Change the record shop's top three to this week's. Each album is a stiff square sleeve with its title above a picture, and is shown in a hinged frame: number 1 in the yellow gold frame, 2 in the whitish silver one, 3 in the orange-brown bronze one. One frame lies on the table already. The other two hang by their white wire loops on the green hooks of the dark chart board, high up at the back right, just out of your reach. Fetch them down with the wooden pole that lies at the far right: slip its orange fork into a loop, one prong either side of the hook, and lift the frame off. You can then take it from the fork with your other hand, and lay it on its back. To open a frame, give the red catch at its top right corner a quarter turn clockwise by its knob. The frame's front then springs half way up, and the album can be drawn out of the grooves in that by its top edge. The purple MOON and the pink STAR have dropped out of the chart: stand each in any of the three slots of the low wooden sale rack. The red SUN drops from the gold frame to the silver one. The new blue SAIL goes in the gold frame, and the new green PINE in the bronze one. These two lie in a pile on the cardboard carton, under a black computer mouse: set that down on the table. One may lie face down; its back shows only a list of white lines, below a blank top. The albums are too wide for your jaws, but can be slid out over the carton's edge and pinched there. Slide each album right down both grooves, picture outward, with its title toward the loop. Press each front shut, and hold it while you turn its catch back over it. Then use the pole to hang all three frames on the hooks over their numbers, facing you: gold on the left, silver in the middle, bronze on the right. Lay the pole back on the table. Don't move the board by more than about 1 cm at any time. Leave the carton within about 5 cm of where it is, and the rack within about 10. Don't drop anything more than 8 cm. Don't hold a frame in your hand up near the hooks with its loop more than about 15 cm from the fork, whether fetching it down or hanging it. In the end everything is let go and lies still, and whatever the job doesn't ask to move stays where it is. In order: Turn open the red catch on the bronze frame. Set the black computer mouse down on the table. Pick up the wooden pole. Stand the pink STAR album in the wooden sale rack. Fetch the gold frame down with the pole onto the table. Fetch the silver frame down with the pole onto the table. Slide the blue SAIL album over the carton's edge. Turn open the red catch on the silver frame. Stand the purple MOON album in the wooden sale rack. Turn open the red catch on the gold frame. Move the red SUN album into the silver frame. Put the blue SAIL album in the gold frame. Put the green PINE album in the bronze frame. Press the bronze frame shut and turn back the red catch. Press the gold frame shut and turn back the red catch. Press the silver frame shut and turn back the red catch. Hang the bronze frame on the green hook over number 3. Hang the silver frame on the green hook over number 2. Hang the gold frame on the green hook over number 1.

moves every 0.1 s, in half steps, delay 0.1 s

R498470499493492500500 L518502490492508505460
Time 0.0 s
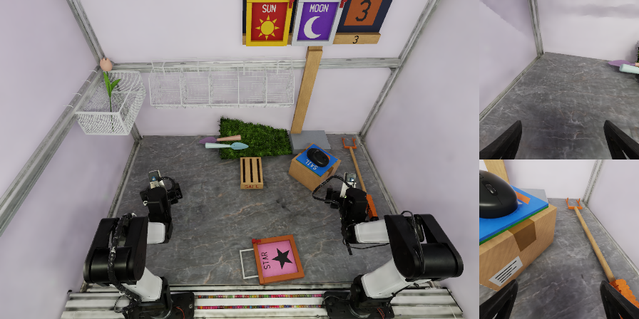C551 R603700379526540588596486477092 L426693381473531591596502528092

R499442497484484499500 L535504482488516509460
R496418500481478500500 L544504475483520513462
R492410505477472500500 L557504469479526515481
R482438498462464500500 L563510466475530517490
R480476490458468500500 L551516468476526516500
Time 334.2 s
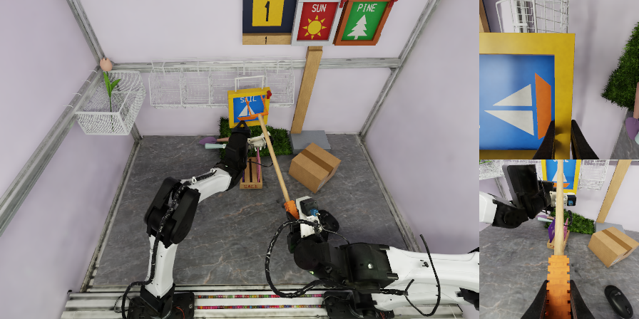C551 R535650330476533591596497526021 L505653422508501600498600499016

R455468545500514500490 L500506500
R463464541501514503490 L500506500
R466468536501512503490 L500506500
R469474535502510501490 L500504500
R473476533502510501490 L500504500
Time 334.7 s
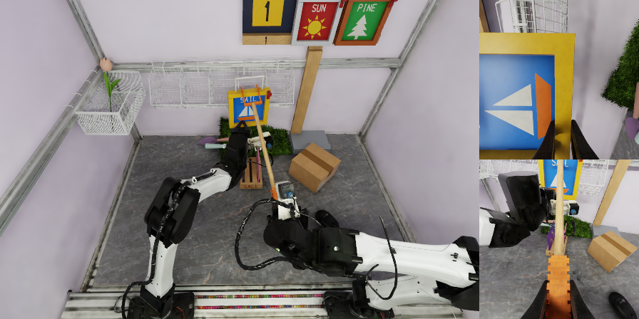C551 R526646338485534593598494518021 L505654422508501600498600499016

R476478532502510501490 L500504500
R480478525501508503490
R484480523501506503490
R487478520501506503490
R491478515502504504490
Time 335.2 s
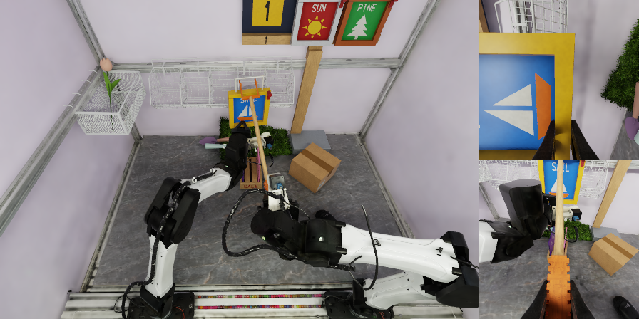C551 R522644342488534593599495514021 L505654422509501600498600499016

R494476510
R497478505501502506490
R498472503501502506490
R498478503
R501484503
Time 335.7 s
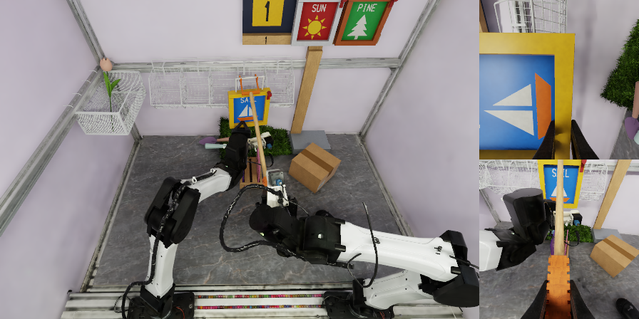C551 R520641343488533594599497514021 L505654422509501600498600499016

R502488504
R504488505
R503488507
R503488507
R501490506
R501492503
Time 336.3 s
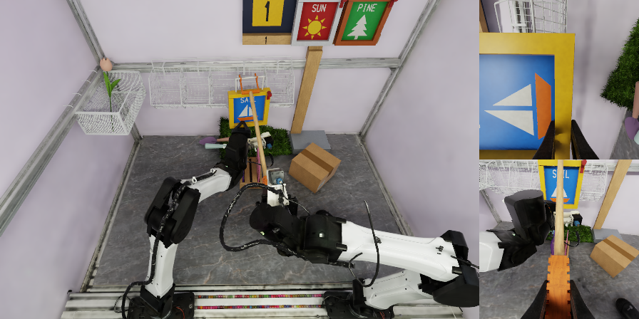C551 R520640343488533594599497514021 L505654422509501600498600499016

R501492503
R501494503
R501494503
R502496501
R502496501
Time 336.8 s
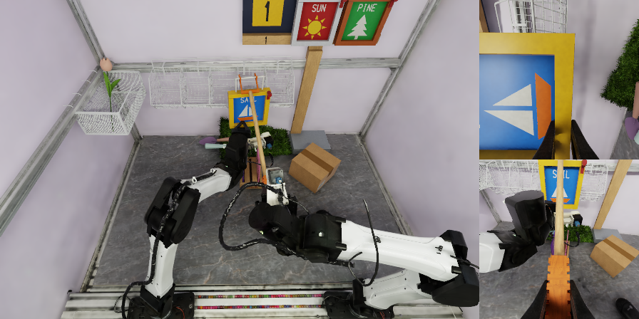C551 R520640343488533593599497514021 L505654422509501600498600499016

R503496502
R502496501
R502496501
R502496501
R502496501
R502496501
R502496501 L500502500498500499540
R502496501 L500502500498500499540
R502496501 L500502500500500500540
L500502500500500500527
L500502500498500499520
L500500500500500500508
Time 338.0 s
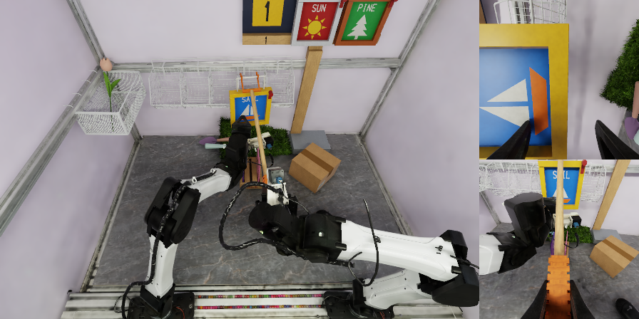C551 R520640343489533594599498513021 L505654422509501600498600499075

hold
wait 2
R497490501501500503490 L497500470
R493482503501500506490 L495498440
R492478502503500507490 L492490429
R493486503 L486456421509500494500
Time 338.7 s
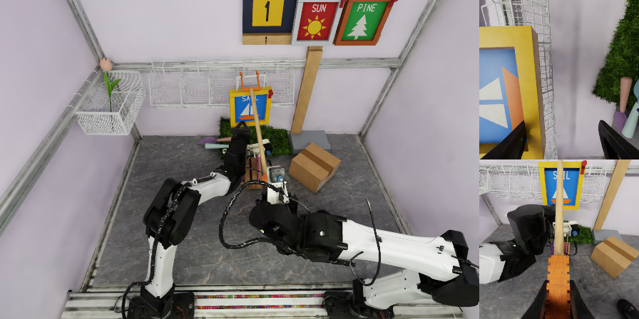C551 R520639343488533594599499513021 L505660417509506599495600495079

R496482502503500507490 L473456418509498494500
R497486501503500507490 L469466429508498495500
R499486502503500507490 L451476439505496496500
R499486502 L436488448505496496500
R502490501 L424484448508496495500
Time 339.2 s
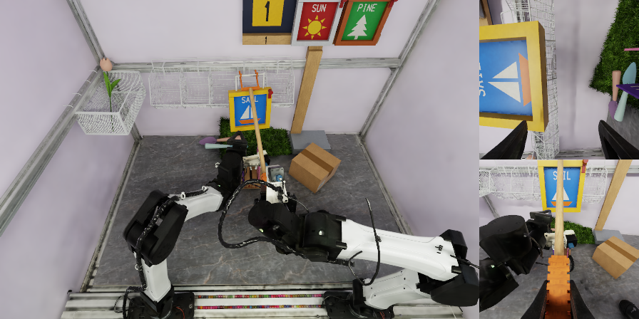C551 R519638343487532594599501513021 L500659403511506599495600495079

R506482501504500500490 L417468451511496493500
R512472500 L418460454514498490500
R516462501507500500490 L423460453515500491500
R521454504509500501490 L426466452512502491500
R525454506510500499490 L429472451511502493500
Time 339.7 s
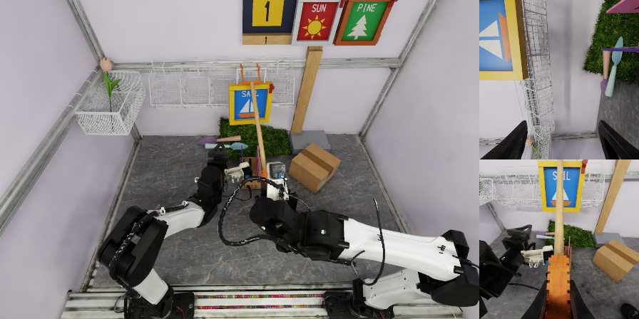C551 R520634344487529595599502513021 L484663392508507599494600493079

R523454509508500498490 L429474451511502493500
R519454512508500498490 L431476452511502493500
R517456515508498498490 L431478452511504493500
R516456517508498498490 L432480451511504493500
R519448523510496499490 L457476466510506495500
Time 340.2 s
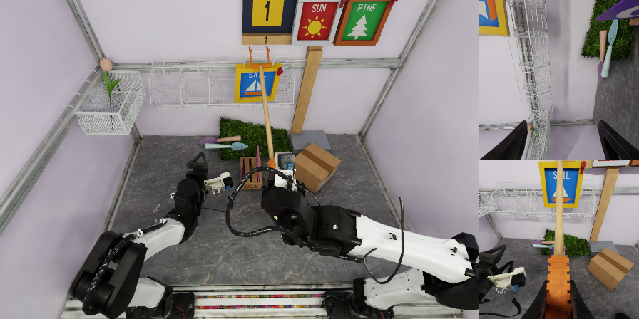C551 R524625347490523597599501510021 L468664383507506600495600494079

R517440529512494500490 L486472482510506495500
R516434538513492501490 L505472496509506496500
R509432543512490503490 L504478498508504495500
R501434548512486503490 L502478497508502495500
R494436551511482502490 L499478497508500495500
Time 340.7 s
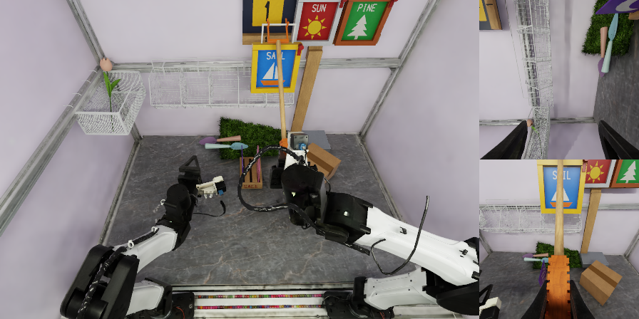C551 R531614355497515599600501503021 L464663380509505599496600496079

R487444555510480499490 L499480497507500497500
R479448560511480497490 L499482497506500499500
R467460562509478496490 L499486497
R460466565508476495490 L498492499
R455470561507476497490
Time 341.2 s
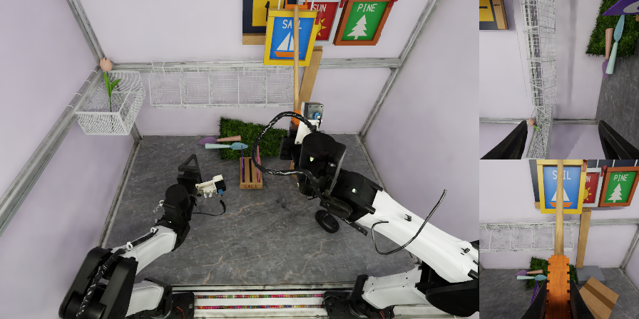C551 R537602368501508600600502499021 L464661379509502600498600498079

R454472556506478499490
R454482537506478499490
R451486533504478500490
R453490530504480500490
R454486533504480500490
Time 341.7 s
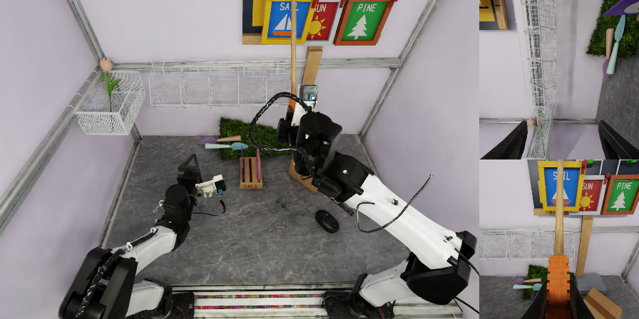C551 R536598377501506600600501499021 L464661379510502600498600499079

R457490523504480500490
R458492519503480502490
R457492516503482502490
R457492520503482502490
R457496523503482502490
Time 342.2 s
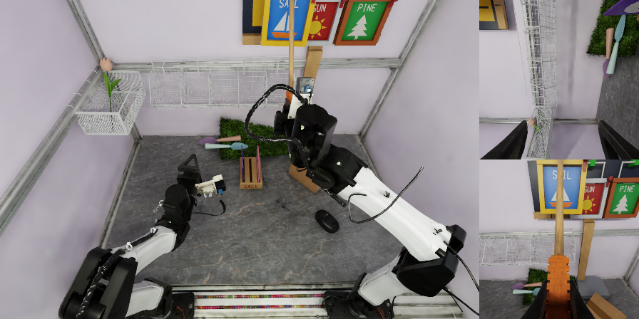C551 R535596381502504600600501498021 L464661379509502600498600499079

R459498521503482502490
R460496520503482502490
R459494512503482502490
R461494509503480502490
R464496506503480502490
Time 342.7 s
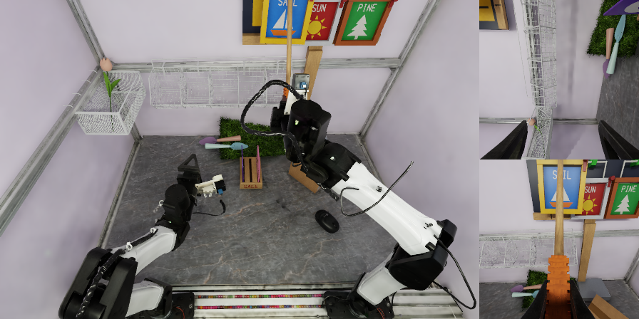C551 R533596385503504600600501497021 L464661379509502600498600499079

R465498504503480502490
R465498504503480502490
R465498504502480501490
R466500505502482501490
R472502504501486498490
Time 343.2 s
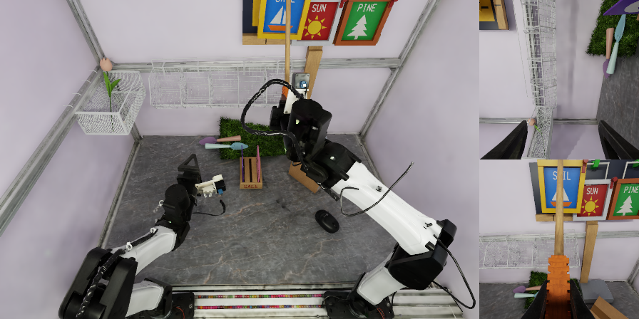C551 R532595385500503600600502500021 L464661379509502600498600499079

R477500502501488498490
R487498499502492501490
R495496497
hold
hold
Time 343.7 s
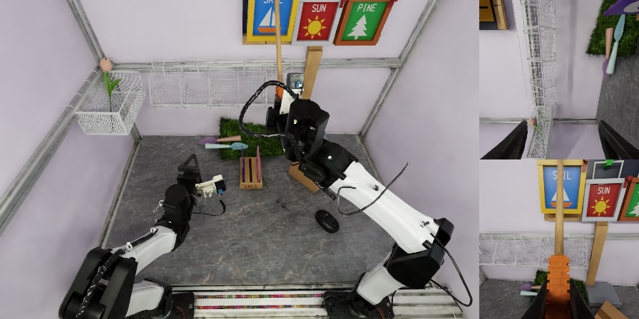C551 R529596385494503600600502506021 L464661379509502600497600498079

hold
hold
R504500498
hold
hold
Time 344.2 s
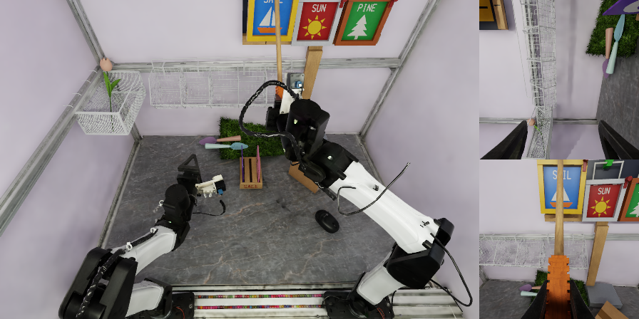C551 R529595385494503600600502506021 L464661379509502600497600498079

hold
hold
hold
hold
hold
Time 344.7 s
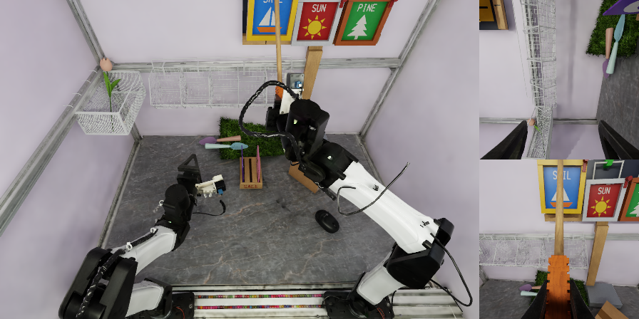C551 R529596385494503600600502506021 L464661379509502600497600498079

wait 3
R499496509
R495494520502502501490
R489494529502504501490
R483492539
R482500533
R482508533498504499490
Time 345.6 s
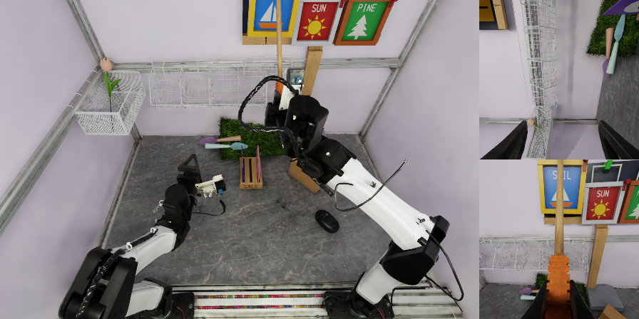C551 R528594388495501600600504505021 L464661379509502600498600498079

R484512533
R487508529
R490514527
R492518524498504496490
R494518522
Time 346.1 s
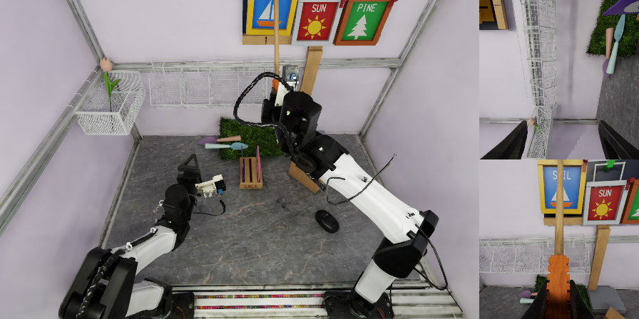C551 R527594391496501600600504504021 L464661379509502600498600498079

R492520524496502495490
R491524525496504495490
R491524525496502495490
R489522521
R489516517
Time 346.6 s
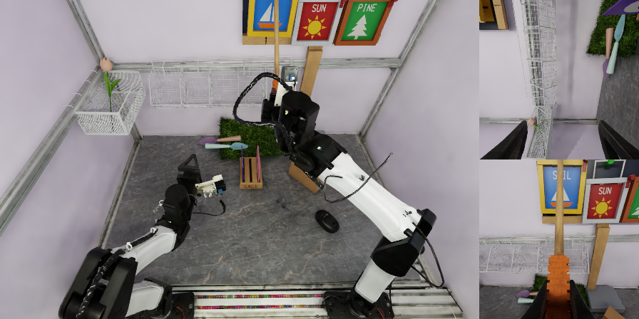C551 R527596393497502600600503503021 L464661379509502600498600498079

R489516517
R491516515
R491516515
R492512514
R492506509
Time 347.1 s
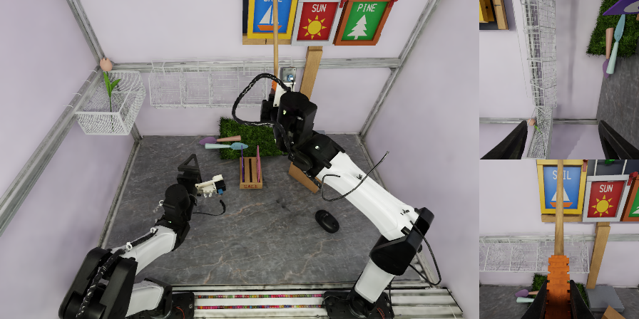C551 R527598394498503600600502502021 L464661379509502600498600498079

R498496503
R502490497
R503488495
R502492497
R502494497
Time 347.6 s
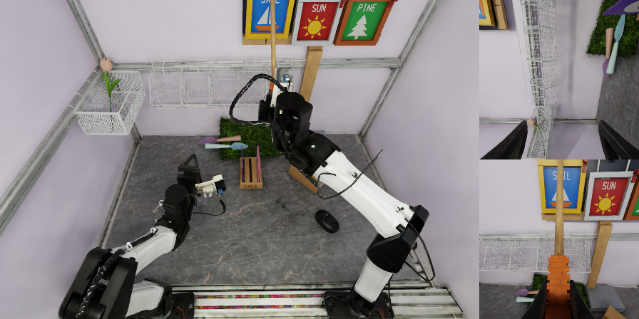C551 R526598395498504600600501502021 L464661379509502600498600498079

R502496497
hold
hold
hold
hold
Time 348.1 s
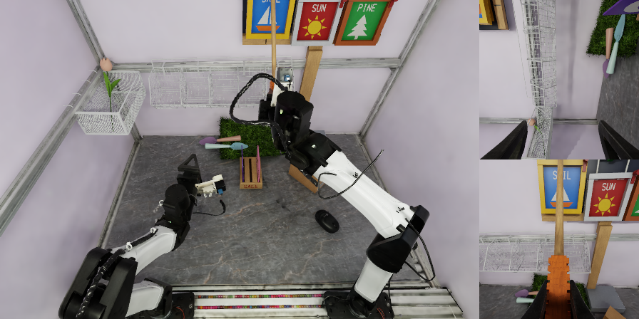C551 R526598395498503600600502502021 L464661379509502600498600498079

hold
hold
hold
hold
hold
